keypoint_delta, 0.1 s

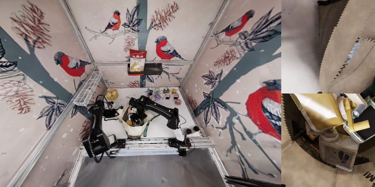R -31 687 257, -21 91 -35, 76 38 53, 90. L -227 710 337, 53 81 27, 84 -54 -4, 10. Camera 884, 0 76 65, 100 0 0

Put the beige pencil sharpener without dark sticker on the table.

R488545490517508491536493489 L500500500495503500505497499
